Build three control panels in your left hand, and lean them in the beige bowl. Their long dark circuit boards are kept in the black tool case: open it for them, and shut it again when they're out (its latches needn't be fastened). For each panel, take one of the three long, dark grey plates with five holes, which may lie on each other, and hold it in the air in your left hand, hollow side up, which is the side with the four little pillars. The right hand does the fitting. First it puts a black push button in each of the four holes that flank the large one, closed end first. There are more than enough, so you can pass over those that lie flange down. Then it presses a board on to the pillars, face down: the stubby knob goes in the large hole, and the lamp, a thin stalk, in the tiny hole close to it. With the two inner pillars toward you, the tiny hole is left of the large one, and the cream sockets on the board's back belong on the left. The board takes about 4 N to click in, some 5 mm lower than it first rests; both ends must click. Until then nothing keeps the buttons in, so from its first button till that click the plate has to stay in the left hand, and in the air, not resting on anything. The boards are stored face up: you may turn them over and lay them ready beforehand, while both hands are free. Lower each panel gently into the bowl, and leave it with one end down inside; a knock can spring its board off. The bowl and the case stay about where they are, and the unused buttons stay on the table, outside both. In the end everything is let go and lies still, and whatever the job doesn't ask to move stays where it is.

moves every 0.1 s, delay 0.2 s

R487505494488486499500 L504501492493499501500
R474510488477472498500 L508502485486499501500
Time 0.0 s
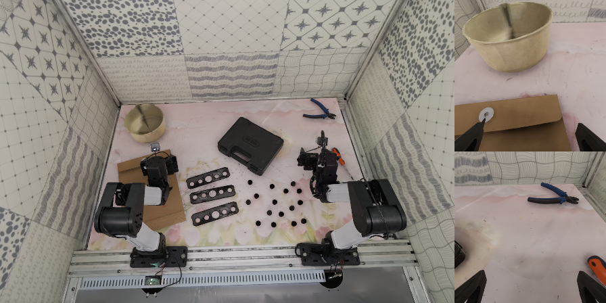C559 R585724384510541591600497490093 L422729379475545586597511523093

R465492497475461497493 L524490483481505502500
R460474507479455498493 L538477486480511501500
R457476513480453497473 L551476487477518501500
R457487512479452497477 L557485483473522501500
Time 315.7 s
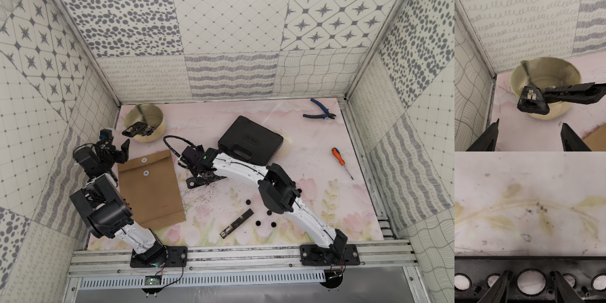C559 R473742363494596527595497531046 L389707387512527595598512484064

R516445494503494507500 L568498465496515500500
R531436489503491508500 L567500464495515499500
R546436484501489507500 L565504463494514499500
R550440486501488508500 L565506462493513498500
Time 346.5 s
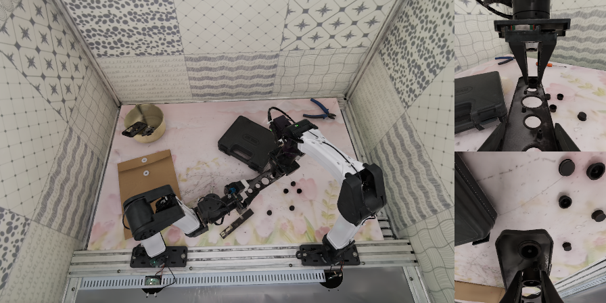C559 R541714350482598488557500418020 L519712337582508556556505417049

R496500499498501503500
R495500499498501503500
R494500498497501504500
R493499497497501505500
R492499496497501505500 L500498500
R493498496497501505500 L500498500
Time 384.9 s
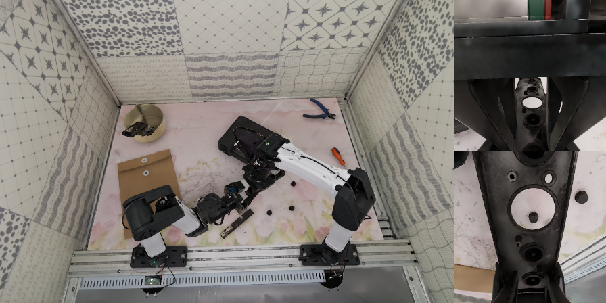C559 R517712335481597486556499417028 L519712337582508556556505417049

R498499497
R498499497
R499483497502500505500
R501466496507500510500
R504454494510500512500
R508446492512499514500
R513455497509496509500 L497501504500499500490
R516469502505494504500 L495501509500497500490
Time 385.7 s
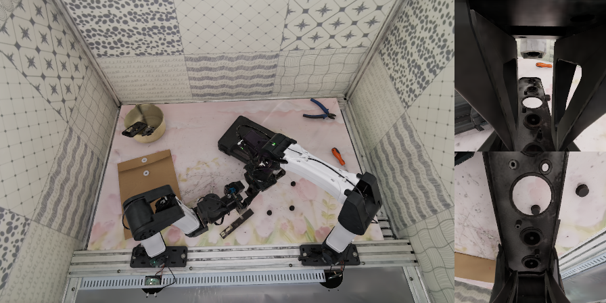C559 R517705334474596490556507418028 L519711337582507556556505417049

R515479503506481500500 L487501520500493500490
R513480502509469500500 L479502530500490500490
R508485493510459499500 L469503541500486501490
R504490488511455498500 L463503546499484501490
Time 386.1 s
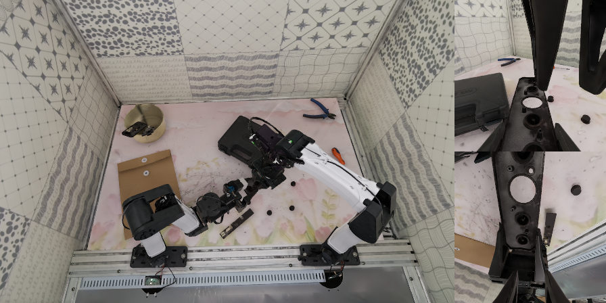C559 R522696333471595492563513423028 L517711340580506559559504419049

R503494484511453497500 L456504548499482501490
R502494482511452497500 L452504547499481501490
R501494482512452497500 L450503543499482501490
R502494484512452497500 L450503540499482501490
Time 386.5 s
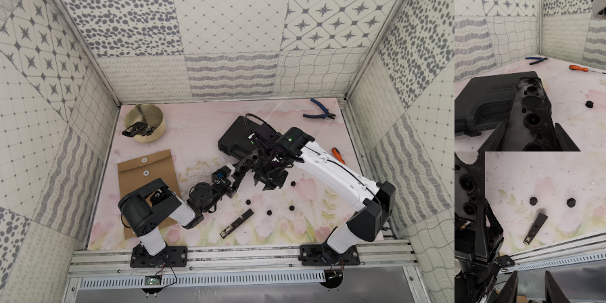C559 R523695330476596488588516455028 L504711356567506574574505433049

R501495486513452498500 L454503532499484501490
R500495489513452498500 L459503526499487501490
R497498491513452499500 L470503518499491501490
R495500493513452500500 L478503512499493501490
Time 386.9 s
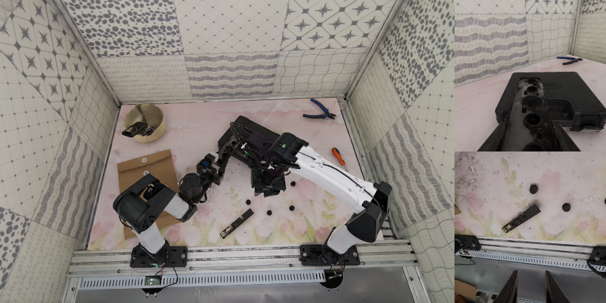C559 R522695323484598485599516500028 L488711369551506586586505449049

R492504495513451501500 L490503505499497500490
R490508496513451502500 L496503501
R487514497513451502500 L497503501
R485519499512451502500 L498503500
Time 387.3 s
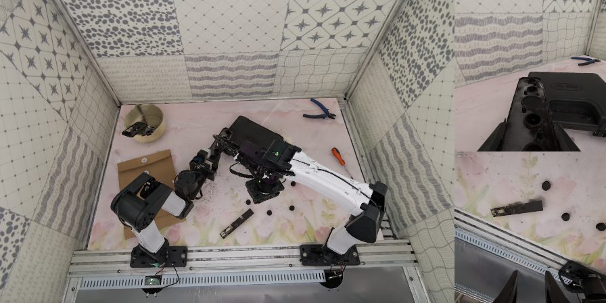C559 R520696319491599488588514545028 L481711373544506589589505455049

R482522502512451503500 L498503500
R480524504512451504500 L498504500
R479525504511451504507 L498503500
R478525504511450504507 L498503500
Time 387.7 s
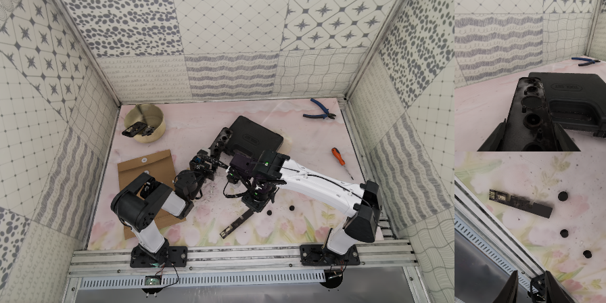C559 R517704316496600492553509584028 L481711373544506590590505456049

R477525504511450504511 L499503500
R478525504511450504507 L499503500
R477524504510451505500 L500503499
R477524503510451505500 L500503499
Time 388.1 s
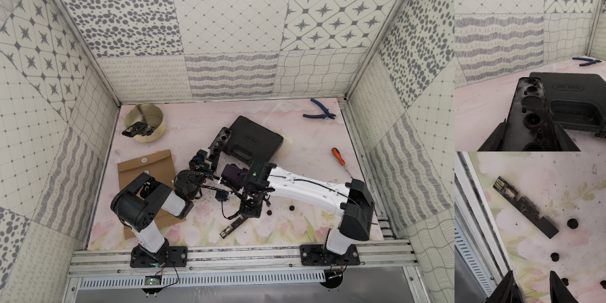C559 R512712315498600495515505599039 L481711373544506590590505456049

R476525503510451505500 L500503499
R475525502510451505500 L500503499
R477529502509458505500 L500503499
R479532501508465504500 L500503499
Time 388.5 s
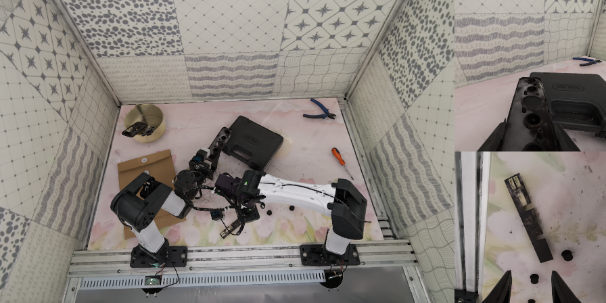C559 R508721314497600499469500595041 L481711373544506590590505456049

R489528501505479502500 L500503499
R496523500503490500500 L500503499
R497511501502496501500 L500503499
R496504502502498502500 L500502499
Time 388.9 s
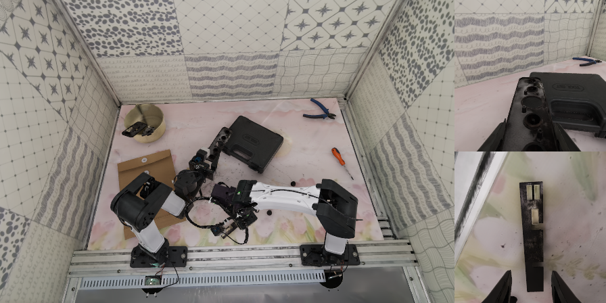C559 R505732312497600501442497582041 L481711373544506590590504456049

R494500503502498502500
R496499502502498502500
R497499502
R497499502
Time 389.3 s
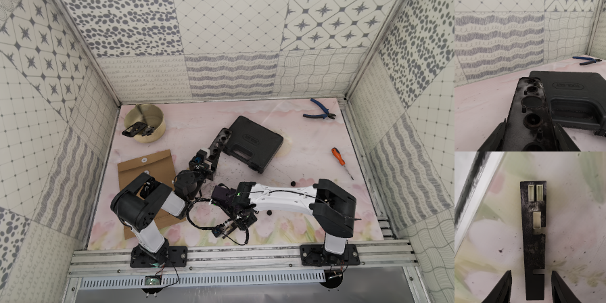C559 R505734312497600502441497581041 L481711373544507590590504456049

R498499501
R498499501
hold
hold
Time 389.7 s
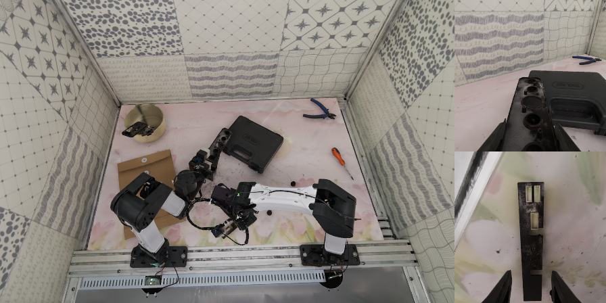C559 R504734313496600503441495580041 L481711373544507590590504456049

hold
R497507498500500498500
R495515497499499496500
R495515497499499496500
R495509500
R494504502
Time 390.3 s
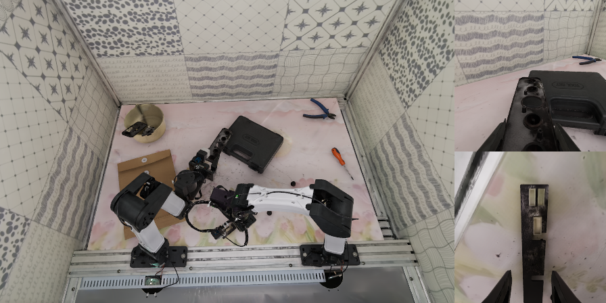C559 R504737312499600502439497579041 L481711373544507590590504456049

R493505503500501500500
R494505503
R495504502
R495499502
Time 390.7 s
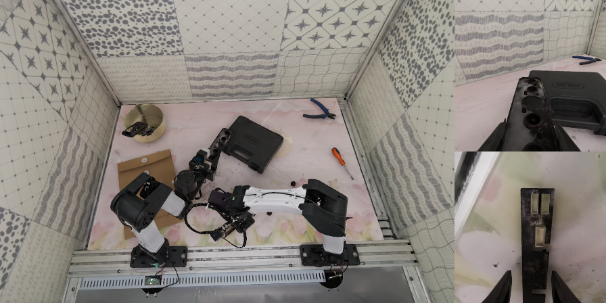C559 R504741312501600502439499579041 L481711373544507590590504456049

R494497503
R494497503
R494497503
R495498502
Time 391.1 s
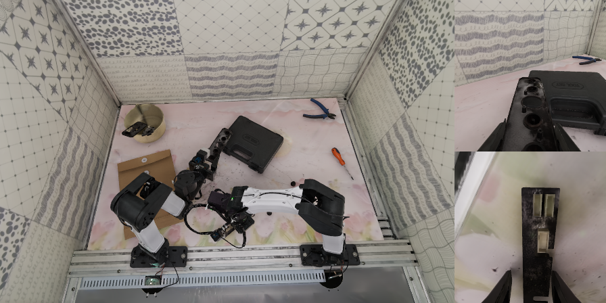C559 R504741312502600502439500579041 L481711373544507590590504456049

R498499501
hold
hold
hold
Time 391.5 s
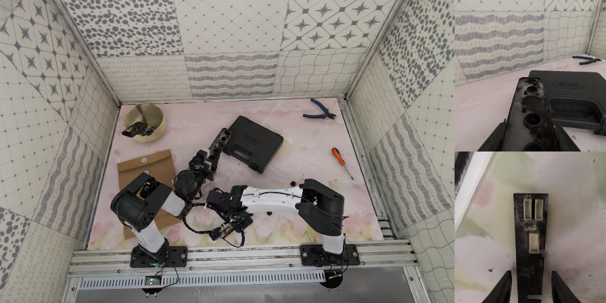C559 R503740312500600502439499579041 L481711373544507590590504456049

R501501500
R501503500
R501503500
R501503500
R501502500500501500467
R501501500500501500467
R501501500500500500483
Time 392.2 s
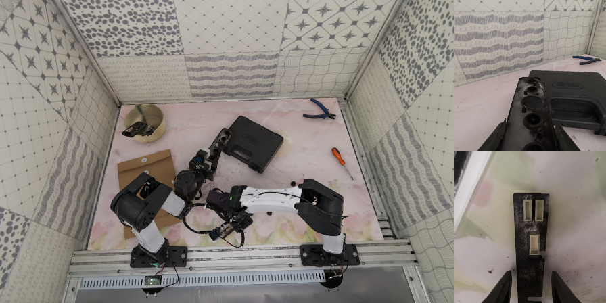C559 R503741312501600502439499579033 L481711373544507590590504456049

R501501500500500500485
R501501500500500500485
R501501500500500500485
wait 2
R504490499500502501490
R506478498501504503490
R508462499501515507490
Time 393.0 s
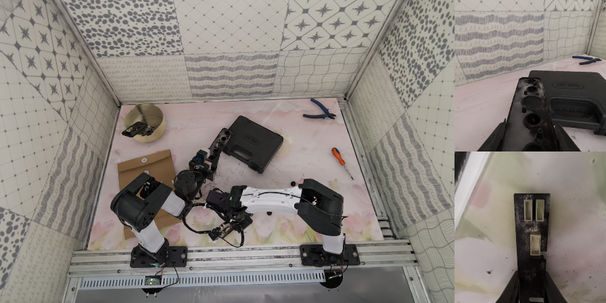C559 R502741312500600502439499579024 L481711373544507590590504456049

R510446501502525510490
R511450504501537509490
R513463506498545506490
R516477507496550503490
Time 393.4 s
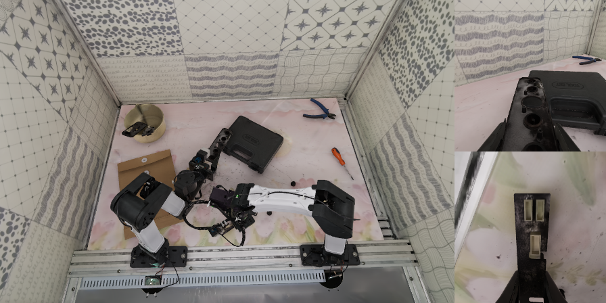C559 R503732312494600504451493587024 L481711373544507590590504456049

R515481508496551502490
R514478507496551503490
R514476507497551504490
R514476508497551504490
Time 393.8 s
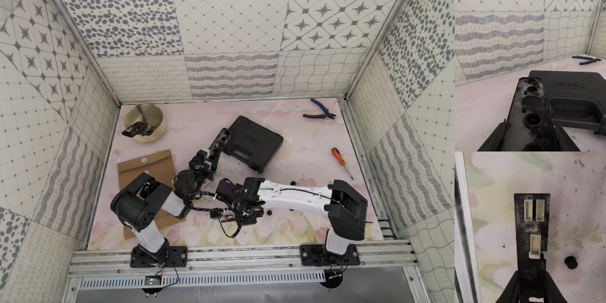C559 R508726315494600505494495600024 L481711373544507590590504456049

R513475508498551504490
R512476508498551504490
R511475508498552504490
R511474509498552504490
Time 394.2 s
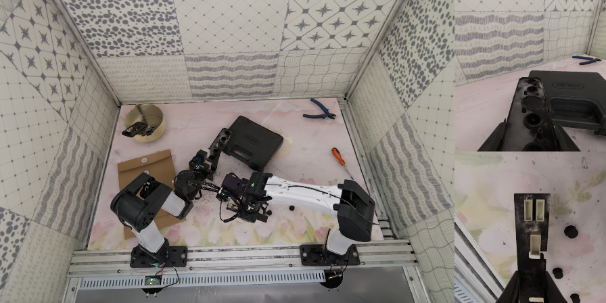C559 R513722317496600504542498591024 L481711373544507590590504456049

R511473510498552505490
R511473510498551505490
R512473509498551505490
R511474508498551504490 L505500498500501501490
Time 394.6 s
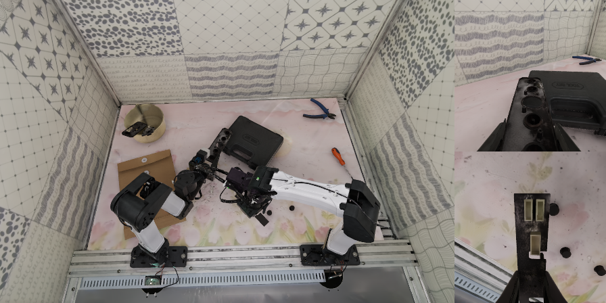C559 R517718320498600503584500555024 L481711373544507590590504456049

R511474507498551504490 L510500495500503501490
R512475507498551504490 L521500488500507501490
R513474507498551504490 L532501481500510500490
R513474507499551504490 L543501471500515500490
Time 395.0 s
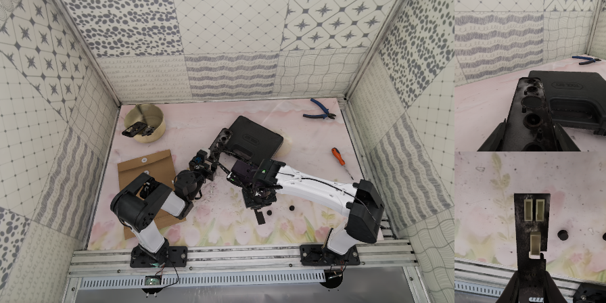C559 R520714323499600501599501515024 L482711373545507589589504455049

R513474507499551504490 L549501465500517501490
R513475507498550504490 L551501459500518501490
R515475508498549504490 L552502454500519501490
R519475511498546504490 L548502452500519501490
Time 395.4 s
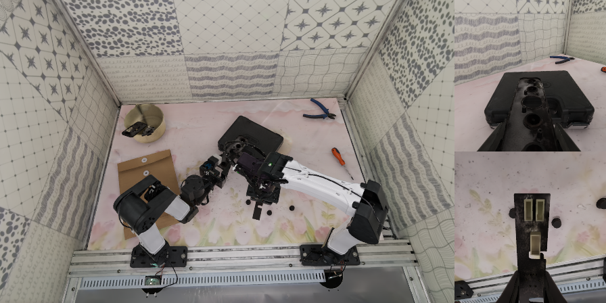C559 R524710325498600500594502466024 L495711363558507581581504441049

R523476513499542504490 L544502452500518501490
R530479520500532504490 L536503457500516501490
R534483524502522504490 L531503460500514501490
R528492521503513504490 L521503471500510501490
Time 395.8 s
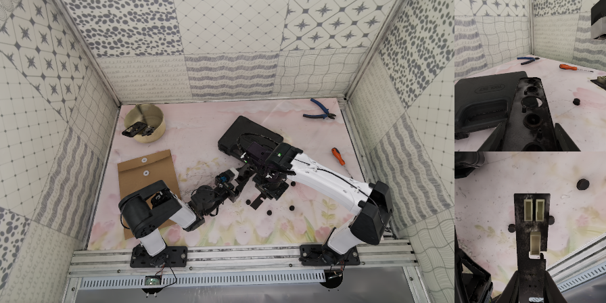C559 R531705330496600499567502426024 L513710346576506564564504423049

R519501514503508503490 L515504479500507501490
R509507502502502502490 L508504490500503501490
R503508496501499501490 L505504495
R500502497 L503504498
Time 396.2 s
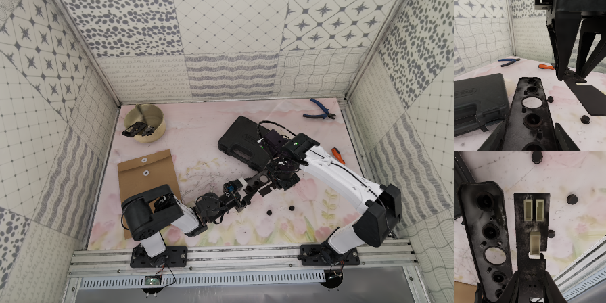C559 R539705336494600500555503416024 L518710338582506557557504418049

R500496499503499502490 L503504498
R500494500503499502490 L503504498
R500494499503499502490 L502504499
R501494498502499501490 L501503500
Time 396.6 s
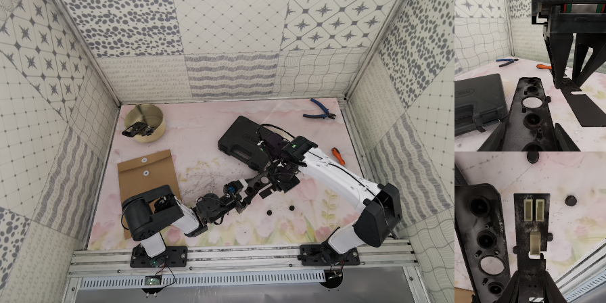C559 R539708336495600499555502416024 L519710338582506556556504417049

R501494498
R501495498 L501498501
R501497498 L501497501
L501497501
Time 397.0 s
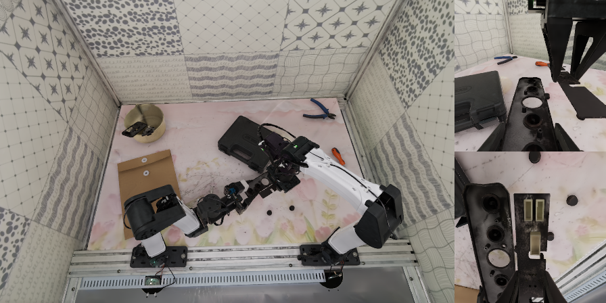C559 R539707336494600500555504416024 L519712337583508556556504417049

L501497501
L500498501
L500498501
hold
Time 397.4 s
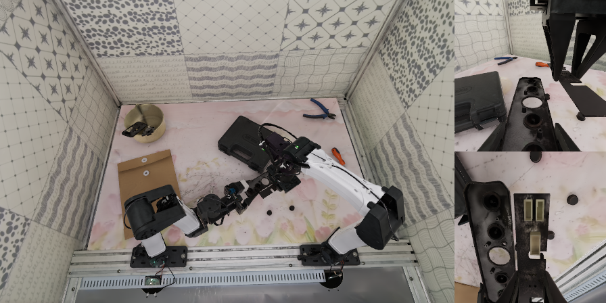C559 R539707336493600501555505417024 L519712337583507556556504417049

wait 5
R495500508501500500490
R490499514
R481500524502500502490
R474500532503500503490
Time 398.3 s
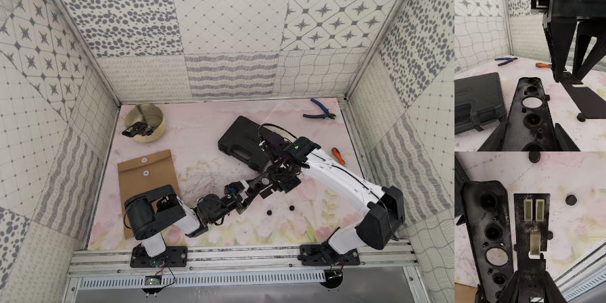C559 R539707336493600501555504417024 L519711337582507556556505417049

R476504526504500504490
R480506518505501504490
R487504511505501504490
R491504507503501502490
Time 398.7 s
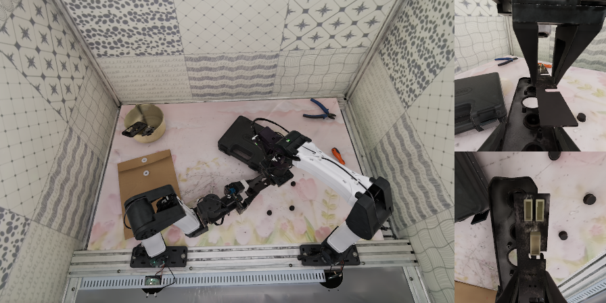C559 R534707342492600502556506417024 L519711337582507556556505417049

R495504506
R497504506
R497504505
R497505504
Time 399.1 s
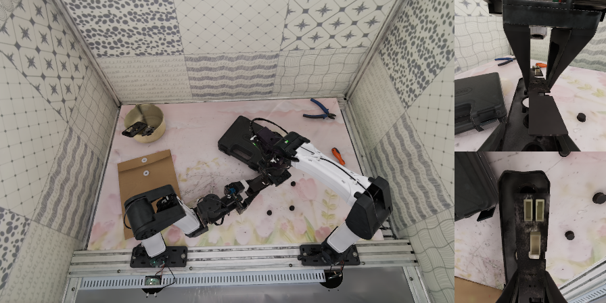C559 R532708343491599504557509418024 L519711337582507556556505417049

R497505504
R498505504
R497506504
R497508504499502500490
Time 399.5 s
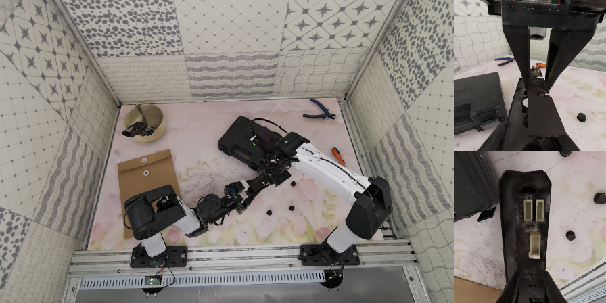C559 R532708343491599504557509418024 L519711337582507556556505417049

R498509503
R498509503498502499490
R498510503498502498490
R498510503497502498490
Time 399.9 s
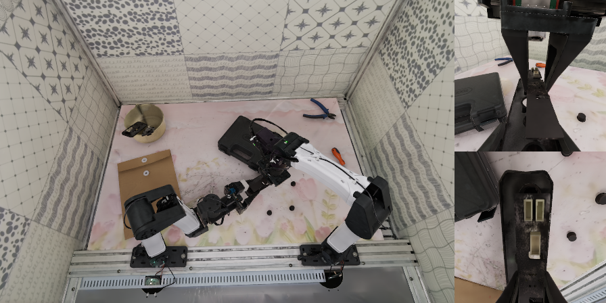C559 R532709343491599505557509418024 L519712337582507556556505417049

R498510502497501498490
R499508501497501498490
R500506500497501499490 L500498500
R500506499497501499490 L500498500
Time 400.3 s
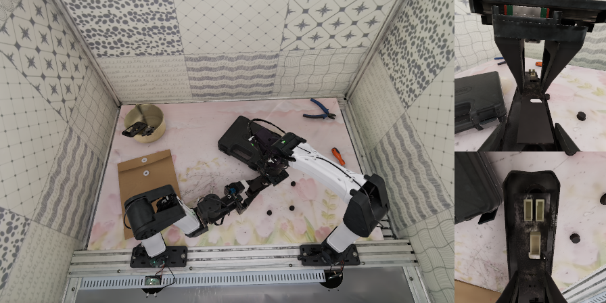C559 R531710344491599505556509418024 L519712337583508556556505417049

R500505499497501499490 L500498500
R500505499497501499490 L500498500
R500505499497501499490 L500498500
R500504499 L500498500
R500502499 L500498500
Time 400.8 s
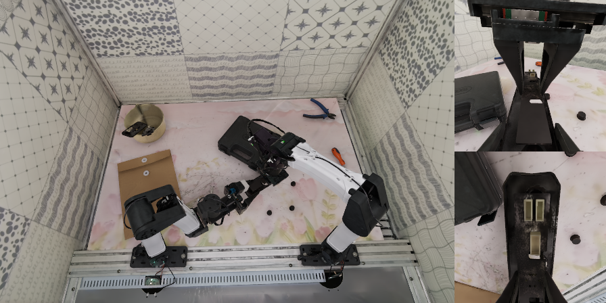C559 R531712344492600504556508417024 L519712337582508556556505417049

L500498501
L500498501
L500498500
L501498500
L500498500
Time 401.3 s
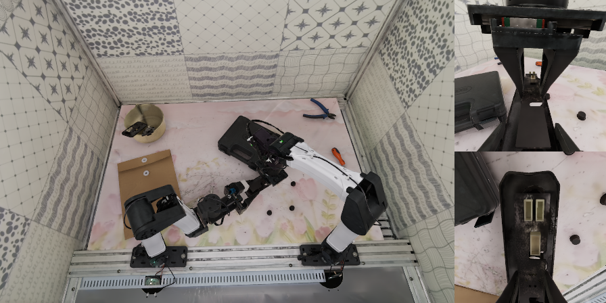C559 R531712344492600503555507417024 L519712337582508556556505417049

L500498500
L500498500
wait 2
R500503498499500501490 L501492501501500497490
R500505497497500503490 L502485501503501495490
R499508496496499504490 L502478501504501493490
R499512495494499505490 L503472500505501490490
R499513494494499505490 L504468500506501489490
R499513494494499504490 L504465500507501488490
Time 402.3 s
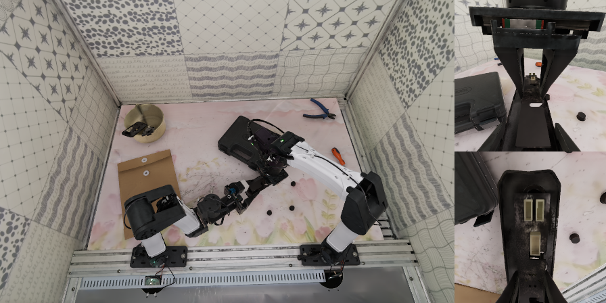C559 R531712344491600501555506417024 L519712337583507556556505417049

R499511494495499503490 L503464501507501488490
R499510494495499503490 L503463501507501487490
R499510494496499502490 L503464501507501487490
R499509494496499501490 L504464500507501487490
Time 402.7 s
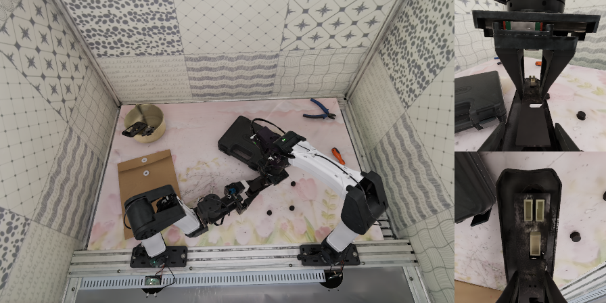C559 R531713344487599498555506417024 L519712337583508556556505417049

R499509494498499499490 L503464500507501487490
R500509495500499496490 L503464501507501487490
R500508495502500494490 L503464501507500488490
R501507496503500493490 L503464501507500488490
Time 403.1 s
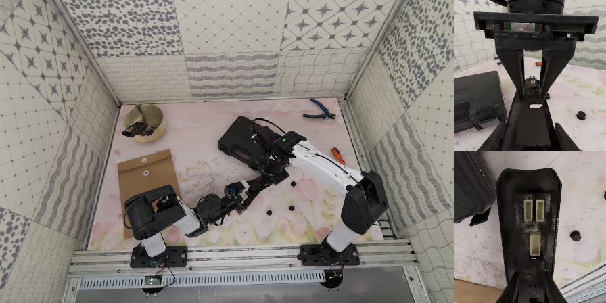C559 R531714344486599497555506417024 L519712337583508556556505417049

R501506496502500494490 L503465501507500488490
R501506496501500495490 L502466502506500488490
R501506495499500497490 L502466502506500488490
R501506495498500499490 L502466502506500488490
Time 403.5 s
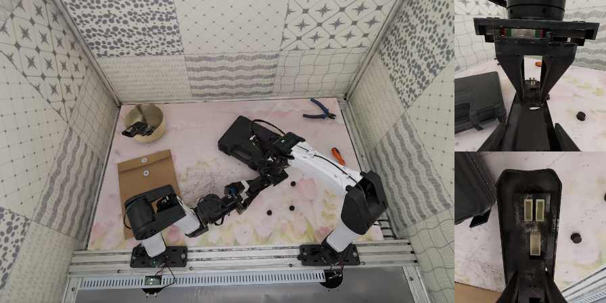C559 R531714344488599499555506417024 L519712337583508556556505417049

R500506495 L502466501506500488490
R501506496 L502467501507500488490
R500506495 L502468501507500488490
R500507495 L501468501507500488490
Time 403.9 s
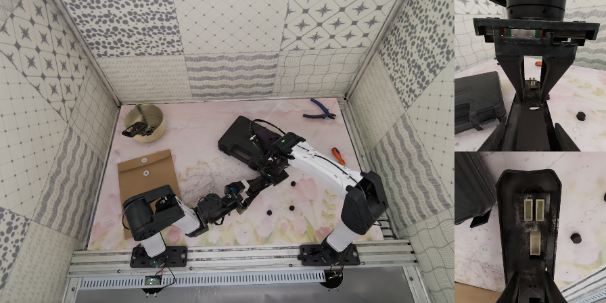C559 R531714344488599499555506417024 L519712337583508556556505417049

R500507495 L500468501507500488490
R499507495 L500468500507500488490
R499507495 L500468500507500488490
R499507495 L500468500507500488490
